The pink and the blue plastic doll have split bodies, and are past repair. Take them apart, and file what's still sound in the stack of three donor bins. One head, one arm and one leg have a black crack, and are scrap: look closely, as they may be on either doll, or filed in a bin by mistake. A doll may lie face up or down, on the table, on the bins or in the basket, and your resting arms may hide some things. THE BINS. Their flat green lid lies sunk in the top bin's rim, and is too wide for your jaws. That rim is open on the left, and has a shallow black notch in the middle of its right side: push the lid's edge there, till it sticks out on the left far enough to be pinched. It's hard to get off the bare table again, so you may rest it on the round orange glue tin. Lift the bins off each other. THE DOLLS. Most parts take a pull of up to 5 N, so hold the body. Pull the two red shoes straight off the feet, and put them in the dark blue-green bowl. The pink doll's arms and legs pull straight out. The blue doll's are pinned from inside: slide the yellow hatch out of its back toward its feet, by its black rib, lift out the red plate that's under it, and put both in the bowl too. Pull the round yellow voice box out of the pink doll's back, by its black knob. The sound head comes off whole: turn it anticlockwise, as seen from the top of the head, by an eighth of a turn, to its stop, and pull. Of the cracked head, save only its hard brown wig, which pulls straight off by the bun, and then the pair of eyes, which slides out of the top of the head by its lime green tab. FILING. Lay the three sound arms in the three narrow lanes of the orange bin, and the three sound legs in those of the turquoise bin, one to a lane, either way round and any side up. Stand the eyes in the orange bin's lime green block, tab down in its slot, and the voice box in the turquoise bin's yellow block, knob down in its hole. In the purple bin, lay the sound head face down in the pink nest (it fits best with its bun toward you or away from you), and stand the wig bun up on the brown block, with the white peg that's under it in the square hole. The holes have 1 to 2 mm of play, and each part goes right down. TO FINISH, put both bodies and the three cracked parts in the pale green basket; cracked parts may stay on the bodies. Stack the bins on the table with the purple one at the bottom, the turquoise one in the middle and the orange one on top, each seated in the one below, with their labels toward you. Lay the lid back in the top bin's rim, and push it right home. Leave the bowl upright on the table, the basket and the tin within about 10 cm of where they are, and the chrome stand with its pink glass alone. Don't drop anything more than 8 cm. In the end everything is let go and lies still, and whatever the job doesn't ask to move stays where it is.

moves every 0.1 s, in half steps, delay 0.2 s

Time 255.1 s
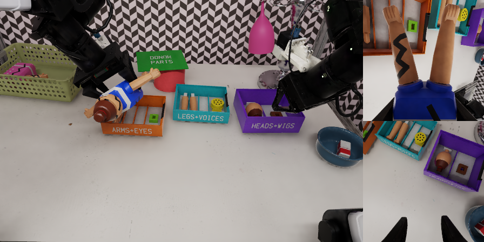C541 R550581357473582551586496552045 L473585367553584515581446521060

R375426510558430503505 L504512552458410490490
R373424510558430503500 L510514552460410490490
R377422508556434505500 L526520553464418490490
R383420511554436506500 L542522556470426491490
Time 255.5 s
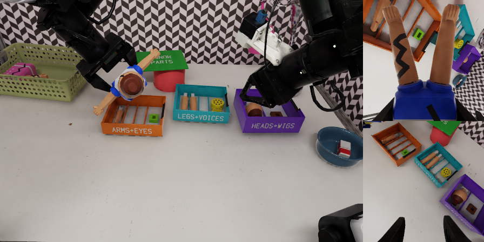C541 R531573356454570554562482576051 L473584373549585520560450563060

R401422514548446508500 L558530545478444493490
R413424512544454510500 L566538535484458495490
R436436509536466510500 L555538525490472500490
R452446506530474509500 L541532520496482500490
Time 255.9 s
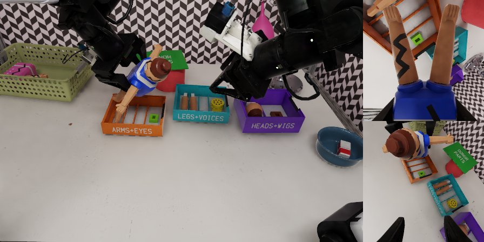C541 R516567356440562550539469586051 L481587378546586522538459583060

R470456507524484509500 L521520519500488500490
R478460505520488509500 L509510520504492500490
R482464505516492509500 L507508520504494502490
R482466505516492509500 L505510518504496502490
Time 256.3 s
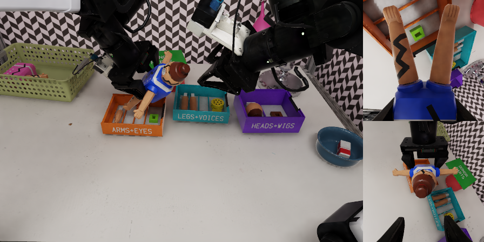C541 R512565357436559549533464587051 L485590379545587521533462587060

R484466505514492509500 L505510516
R484468507514492509500 L505512514
R486470505512494509500 L505512512
R490478504510496506500 L506508508
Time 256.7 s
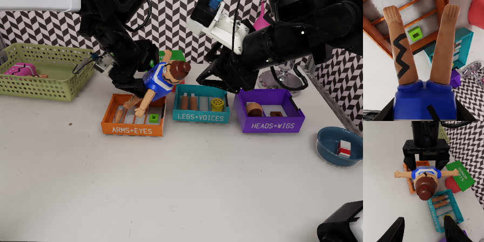C541 R511563357434557549532462587051 L485590380544587522532462587060

R494488502506498504500 L504500506
R498494500 L502496502
L500496502
hold
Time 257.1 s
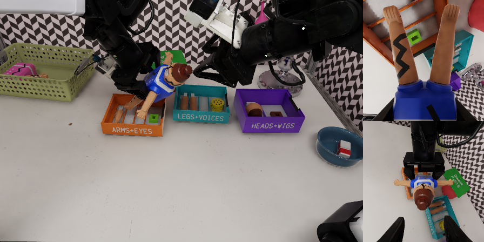C541 R510560358432553550531459586051 L486591381544587523531461587060

R502504498
R502504498
R502504498
R502504498
R502504498
R502504498
R502506500
R502506500
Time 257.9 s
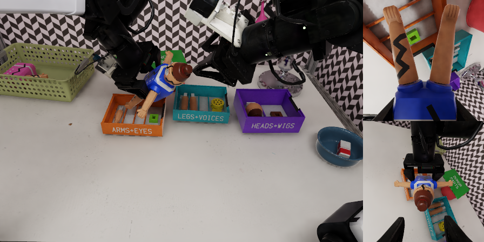C541 R510560357431552550531459586051 L486591381544587524531461586060

R502506500
R502506500
R502506500
R502506500
R502506500
R502504500
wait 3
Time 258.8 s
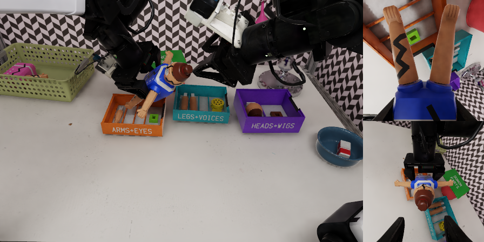C541 R510560357431553550531459586051 L486591381544587524531461586060

R498500504504498504500
R496498508510496510500
R495512512510496510500
R497516518512498511500
R487512523510500510500
R477504527510500508500
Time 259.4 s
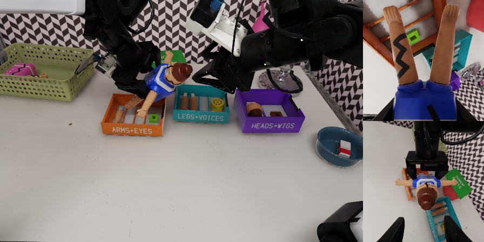C541 R510565358430551550531459586051 L486591381544587524531461586060

R469498527508498506500
R467506527504498504500
R473508521
R479506517
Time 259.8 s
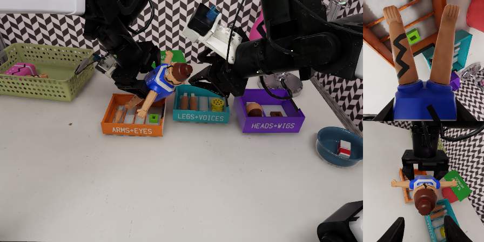C541 R507567361429549550531458585051 L486591381544587524531461586060

R487500511
R492498510
R494500510
R494500508
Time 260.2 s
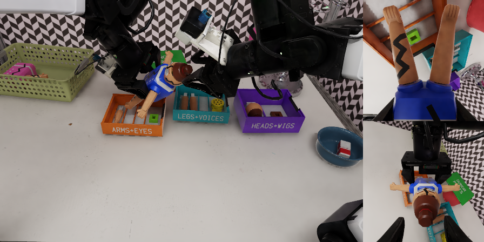C541 R505568362428548550530457585051 L486591381544587523531461587060

R496502508
R496502508
R498502508
R498500506
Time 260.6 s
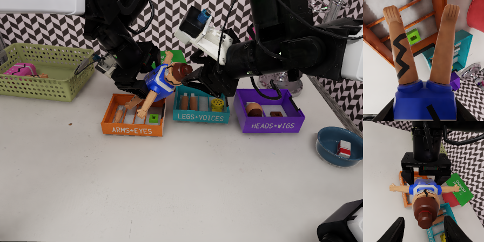C541 R504568362428548550530457585051 L486591381544587523531461587060

hold
hold
hold
hold
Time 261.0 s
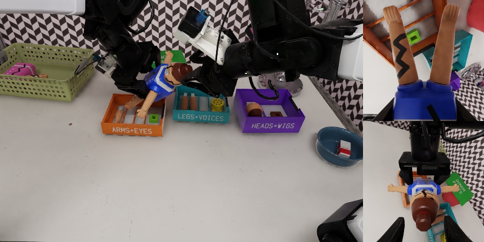C541 R504568363428548551532457585051 L486591381544587523531461587060

R498496500
R496494498
R496494500
R498494500
R500494502500500500460
R500492502500500500460
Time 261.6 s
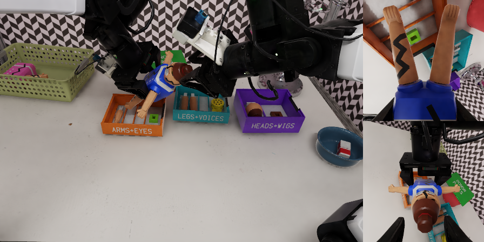C541 R504569363428548551531457585051 L486591381544587523531461587060

R500492502500500500468
R500494500500500500484
R500494498500500500484
R500494498500500500485
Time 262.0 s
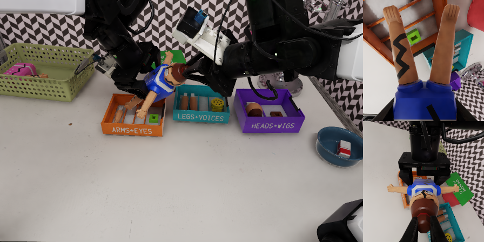C541 R504569363429548551532457585016 L486591381544587523532461586060

R500494500
R500496500
hold
hold
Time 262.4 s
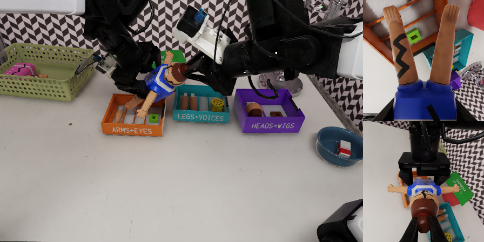C541 R504568363429548551532457585016 L486591381544587523532461586060

hold
R498494500 L496502504502498502490
R498492500502498502490 L492506506502496504490
R496488500504498504490 L486508507502494506490
R496484500504498504490 L480514509504494510490
R496480500506498506490 L475518511503492512490
R494476500508498506490 L471520511503492514490
R494472498508496508490 L465524514503490516490
R494468498510496508490 L461528516503488518490
R494466498510496510490 L459530516503488520490
R494464500510496510490 L457530516503488520490
R492464498510496510490 L457530516503488520490
R492464498510496510490 L457530516501488520490
R492464498510496510490 L457530516503488520490
R492464498510496510490 L457530516503488520490
R494464498510496508490 L459530516501488520490
R492466498510496508490 L459530516501488520490
R492466498510496508490 L459530516501488520490
R492466498510496508490 L459530516503488518490
R492466498510496508490 L459528516501488518490
R492464498510496508490 L461530514501488518490
R490470500508498506490 L482522503499496512490
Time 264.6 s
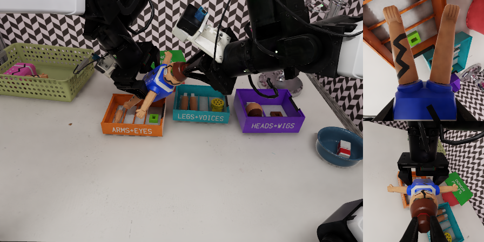C541 R504566363428547552532457584016 L482593383538589527530461587060

R490492500502498502490 L502518490496502504490
R490508498498500498490 L511518484494506502490
R496528492494500496490 L515518483492506500490
R503538488492500494490 L519516483492506498490
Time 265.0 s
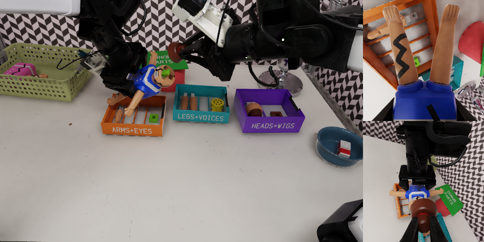C541 R501557362424537552533452582016 L475594386529591531527461588060

R516546495492502494490 L521514481492508496490
R526556501490502492490 L523512479492508496490
R527560513488504489490 L525510479492510494490
R525558525487506487490 L527508479492510494490
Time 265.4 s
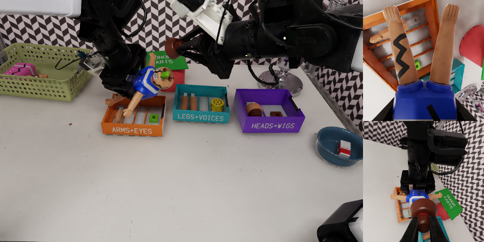C541 R501555360421534551532451581016 L475595386527591532527462588060

R515550523489506487490 L527508479492510494490
R505544518489506487490 L523508481492508494490
R500544508491504488490 L519508483492508494490
R500546498491502488490 L517504487494506496490
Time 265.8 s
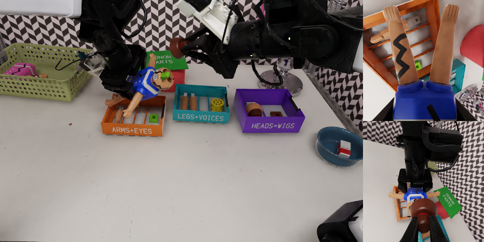C541 R502556363422535552533453581016 L475596386527591530527462589060

R504552500489504487490 L510502492
R506552502489504487490 L504500498
R510552504489506487490 L500496502
R510552504489506487490 L498494504
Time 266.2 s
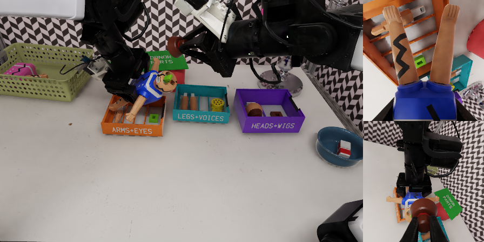C541 R501555362421534552533452582016 L477597384530592527529465589060

R510552504489506487490 L498494504
R510552504489506487490 L500494504
R510552504489506487490 L500494504
R508550504490504490490 L500494504
R506542502492504492490 L500494504
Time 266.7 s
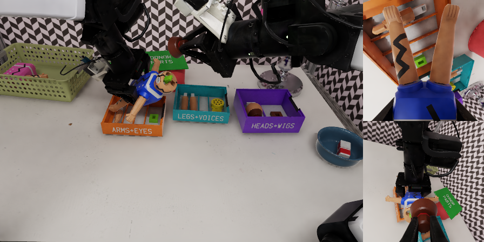C541 R502556362423536552533453582016 L477597384530592526529465589060

R504524500496502494490 L500494504
R502504500 L500494504
R498496500 L500494504
R498494500 L500496504
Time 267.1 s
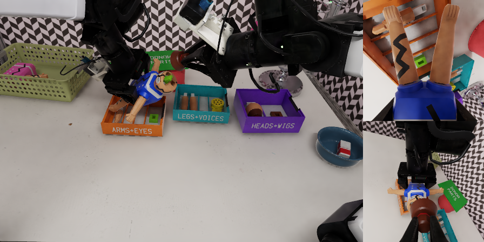C541 R503562363425541552533455583016 L477597384530592526529465589060

R498494500 L500496504
R498494500
R498494500
R498494500
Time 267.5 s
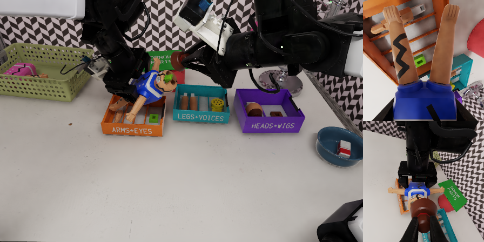C541 R503562363425542552533455583016 L477596384530592527529464589060

R498494500
R498494500
R498494502
R498494502
R498494502
R498494502
R498494502
R498494500
R506498492496498500490
R515502483492498498490
R537500472488500497490
R558496459484502497490
R596490468480516497490
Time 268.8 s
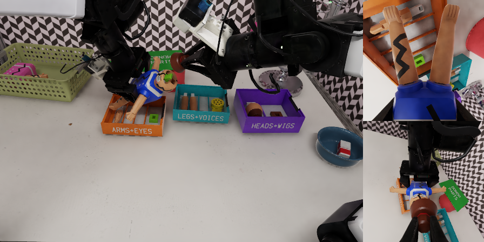C541 R504563361425544550531456584016 L477596384530591527529464589060

R617496477472528497490
R628516500462540494490
R630536514454548494490
R623560526444554495490
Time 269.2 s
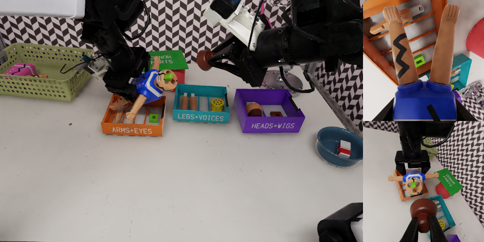C541 R521559361434547558544461581016 L477596384530591527529464589060

R615572533440558497490
R606580541438562499490
R604580547440566497490
R602580551440568495490
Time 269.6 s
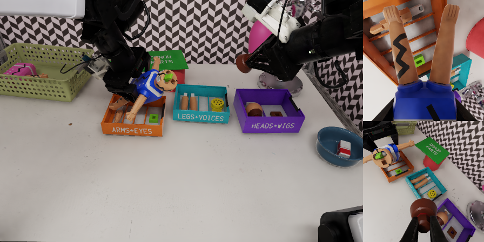C541 R539567369453563562565478572016 L477596384530591527529464589060

R602578551442568495490
R598578550442568495490
R596580546442570495490
R588578546444568493490
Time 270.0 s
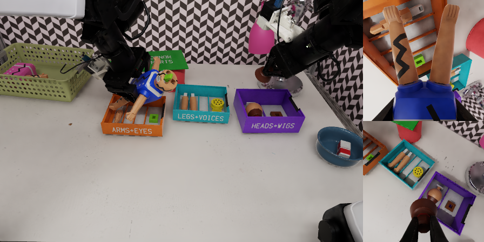C541 R553579381473580554585493552016 L477596384530591527529464589060

R586578546446566494490
R576570539450558494490
R571562533456552494490
R555548525464542496490
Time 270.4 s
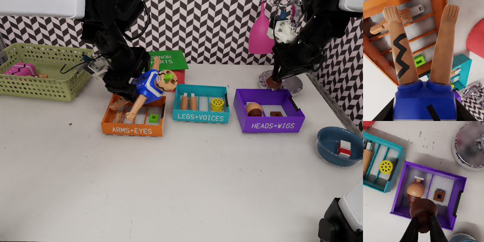C541 R564590394489592538596500526016 L477596384530591527529464589060

R545540520472534497490
R532538499480524497490
R523542483482518497490
R517546473484512499490
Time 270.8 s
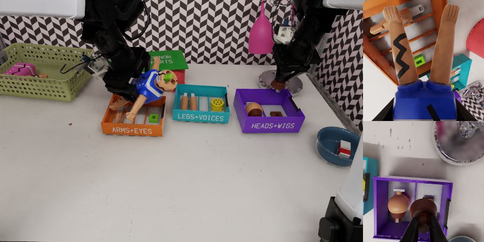C541 R570596403496595531599501512016 L477596384530591527529464589060

R517554473486510499490
R515562473486508499490
R515562477486508499490
R515558479488508499490
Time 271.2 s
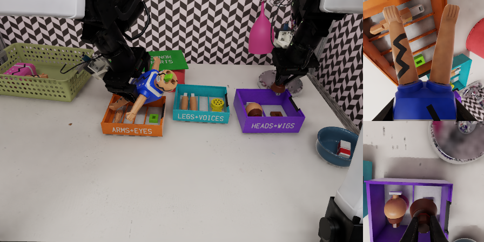C541 R570600402496596529600501510016 L477596384530591527529464589060

R515560477488508499490
R515556473486508499490
R515548473486508499490
R515536477486508499490
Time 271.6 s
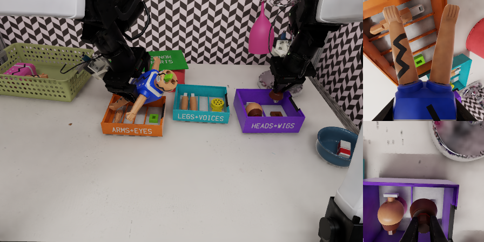C541 R570605401496596528600501510016 L477596384530591527529464589060

R515530475488508497490
R515528475486508497490
R515528473486508499490
R513528473486508499490
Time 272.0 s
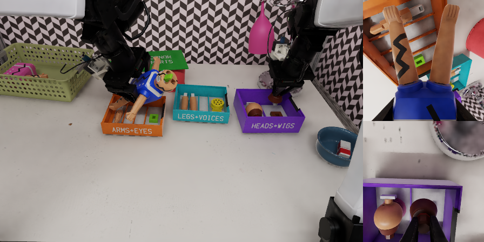C541 R570606402497596529600501509016 L477596384530591527529464589060

R513528473486508499490
R511526474486506499490
R509518478490504500490
R505508484494502500490
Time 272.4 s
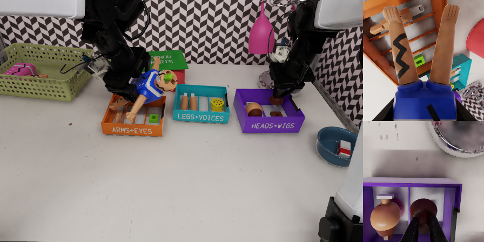C541 R571609400497597526600501507016 L477596384530591527529464589060

R500502490
R500496496
R500494500
R500494500
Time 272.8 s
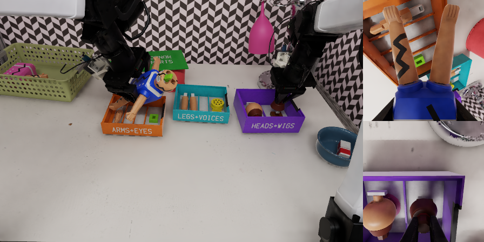C541 R572611398498597523600501506016 L477596384530591527529464589060

R500494502
R500494502
R500494502
R500494502
R500494502
R500494502
R500494502
R500496502
R498494502
R500496502
R500496502
R500496502
R502498502
R506502502
R504502502
R504502502
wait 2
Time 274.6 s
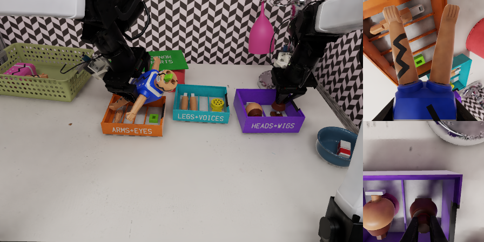C541 R573611398498597522600501505016 L477596384530591527529464589060

hold
hold
R500502502
hold
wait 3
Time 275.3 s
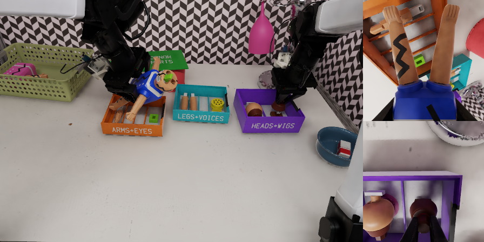C541 R573611398498597523600501506016 L477596384530591527529464589060

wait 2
R498500500498500500490
R498502500
R498506498
R498512498496500500490
R498516498494500500490
R498520498492500500490
R498522496492500500490
R498524496492500500490
R498522496492500500490
R498522496492500500490
R498522496492500500490
R498524496492500500490
R498524496492500500490
R498522496492500500490
R498516498
R500508500
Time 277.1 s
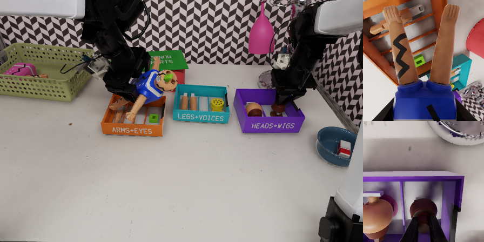C541 R573613398498598521600501506016 L477596384530592527529464589060

hold
R500494502
R500494502
R500494504
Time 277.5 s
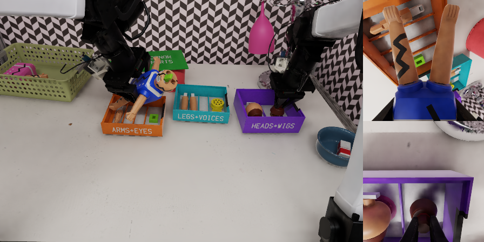C541 R573614398498598520600501506016 L477596384530592527529464589060

R500496504
R502496502
hold
hold
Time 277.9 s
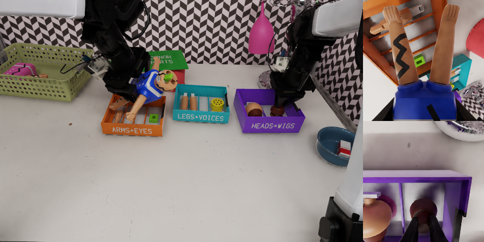C541 R573614398498598519600501506016 L477596384530592527529464589060

R500502504504502500490
R500506508508500500490
R500510504508500500490
R500516500508502500490
R500512500506500500490
R500504500
hold
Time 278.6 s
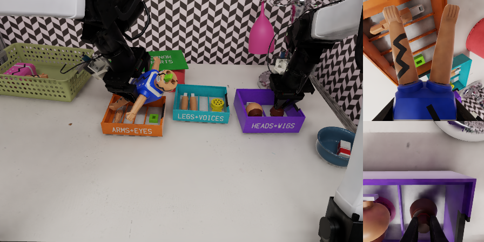C541 R573616398498598520600501506016 L477596384530592527529464589060

hold
R498502500504500500514
R498502500504500500510
R498502500504500500508
hold
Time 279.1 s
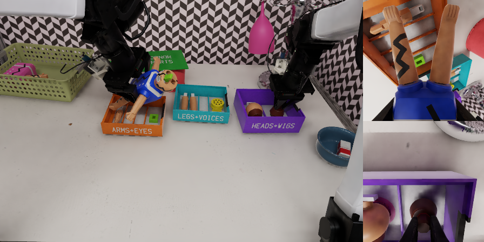C541 R573616398499598521600500506027 L477596384530592527529464589060

hold
hold
hold
hold
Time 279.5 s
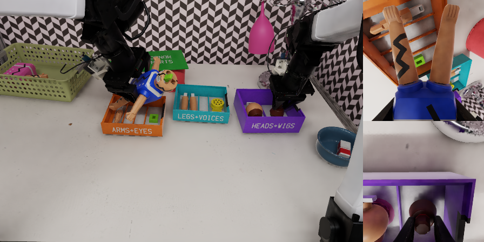C541 R573616398499597523600500506026 L477596384530592527529464589060

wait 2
R500494496 L498494496
R500492494 L498486490496502500490
R500480492 L508472490496504494490
R498468490 L520456493495506488490
R498454490 L536458494495508480490
R498440492498500500500 L544470490491510476490
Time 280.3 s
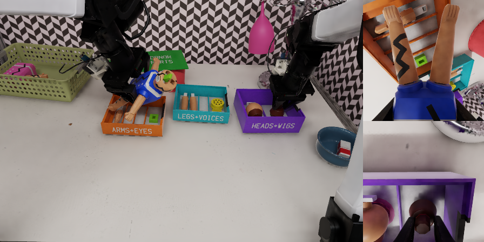C541 R573616398499597522600500506026 L478594383531592525529466589060

R500430498 L537490486489510479490
R500422502 L531498487489508485490
R500422504502502502500 L520496491492506490490
R498422504 L516490495496504492490
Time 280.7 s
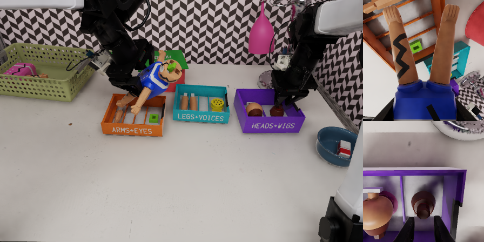C541 R573609397499598521600500506026 L482592382539590521530466589060

R484428491502504506500 L512488497498502492490
R471434475504506510500 L512488497498502494490
R450432446503508516500 L510488496498502494490
R431426429503508522500 L510488498500502494490
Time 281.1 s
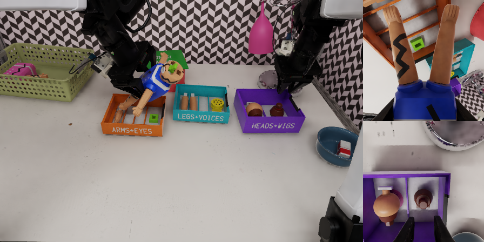C541 R573601398499597523600501504026 L483592382540589520530467590060

R410418410503508528500 L508490498
R400412401503508532500 L506494498
R393410395500510536506 L504494500
R389410395498510538506 L504496500
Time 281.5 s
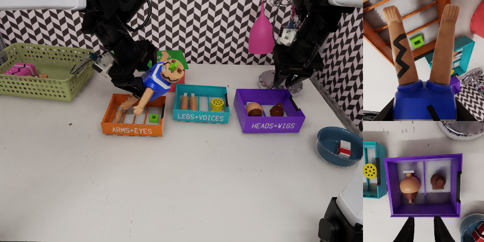C541 R561588386490595528599510501026 L484591382542589519530467590060

R386412399494510540507 L502496500
R386416399490510540500 L502496500
R384416405488510542505 L502496500
R380408412488510544500 L502496502
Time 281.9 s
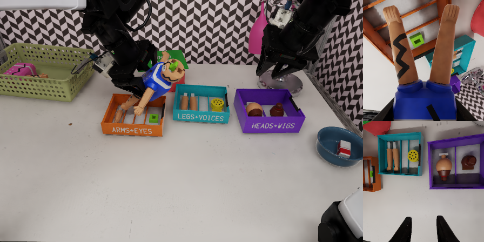C541 R543574372475591532596527501034 L484591382542589519530467590060

R371398426490506548505 L502496502
R363394436492502550500
R365418466490496546500 L502496502
R370440494486494541500 L500496502
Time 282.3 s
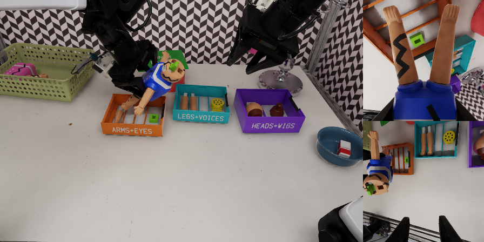C541 R523561359456585528589545500040 L484591382542589519530467589060

R406478536487498529500
R433510565489502520500
R463516558493502512500
R478504549500502510500
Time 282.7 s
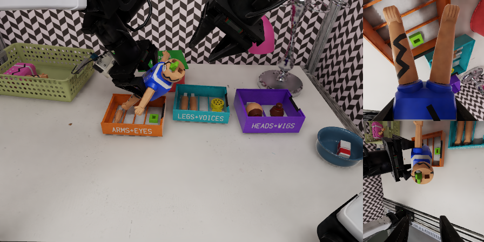C541 R507558360445581520582557498040 L484591382543589519530467589060

R486488533504500510500
R489480522506500508500
R489480518504498508500
R489482516504498506500
